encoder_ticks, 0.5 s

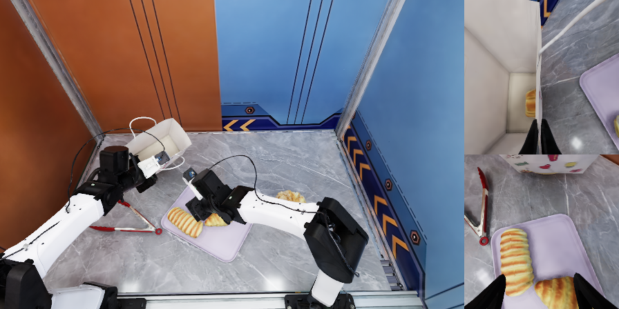R joints 53 97 67 -17 6 5, 293 51 145, 50 48 -72, 71 -71 2, 74. L joints -12 73 53 -14 8 50, 379 196 214, 77 -31 -55, -63 -52 -58, 2. Camera -141 -59 863, 66 0 -75, -2 -100 -1
2651,3154,2813,1860,2116,2102,74,1912,2882,2653,1892,2141,2613,2

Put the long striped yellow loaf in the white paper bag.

2683,3233,2805,1922,2071,2069,73,1911,2880,2651,1904,2131,2617,0
